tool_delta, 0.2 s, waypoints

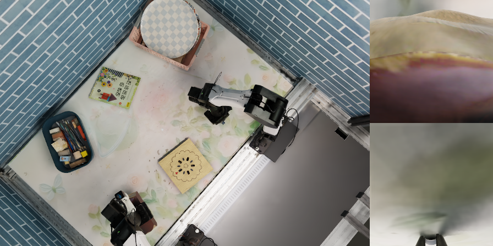R 154 1267 133, 28 90 -34, 77 0 63, 11. L -190 1184 -255, 1 100 -1, 84 0 55, 74. Camera 1283, 0 100 9, 100 0 0

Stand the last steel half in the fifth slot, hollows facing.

R502495475505512498497 L500500500500500500460
